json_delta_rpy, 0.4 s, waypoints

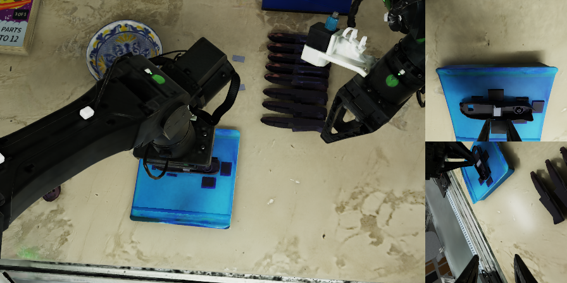R 255 -130 139, -34 56 -76, 59 -51 -63, 39. L 238 77 65, 1 -8 -100, -13 -99 7, 15. Camera 3 2 860, 31 4 -95, 1 -100 -4

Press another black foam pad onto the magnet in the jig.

{"right": {"position": {"x": 0.3, "y": -0.1, "z": 0.2}, "rotation": {"roll": 0.3, "pitch": -0.1, "yaw": 0.1}, "grip": 0.42}, "left": {"position": {"x": 0.0, "y": 0.0, "z": -6.0}, "rotation": {"roll": 0.5, "pitch": 0.9, "yaw": -0.1}, "grip": 0.00}}
